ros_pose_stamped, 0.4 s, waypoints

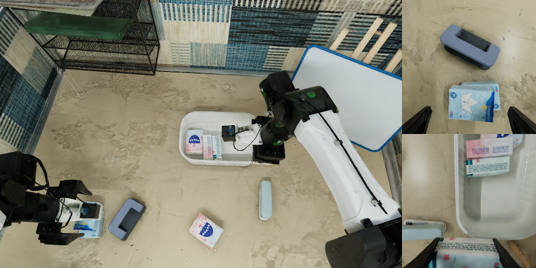R 407 -121 129, 1 23 -97, 100 3 2, 63. L 214 303 98, 7 -37 -93, -100 -2 -7, 91. Camera 145 -3 762, 42 4 -91, 8 -100 -1
right_pose: {position: {x: 0.4067, y: -0.1214, z: 0.1291}, orientation: {x: -0.692, y: -0.712, z: -0.087, w: 0.077}}
right_gripper: {position: 0.0627}
left_pose: {position: {x: 0.2144, y: 0.3035, z: 0.0975}, orientation: {x: 0.697, y: -0.691, z: 0.158, w: 0.109}}
left_gripper: {position: 0.0908}

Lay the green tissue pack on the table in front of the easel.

right_pose: {position: {x: 0.2871, y: -0.2234, z: 0.1165}, orientation: {x: -0.696, y: -0.704, z: -0.123, w: 0.069}}
right_gripper: {position: 0.0216}
left_pose: {position: {x: 0.2143, y: 0.3034, z: 0.0973}, orientation: {x: 0.697, y: -0.691, z: 0.157, w: 0.109}}
left_gripper: {position: 0.0916}
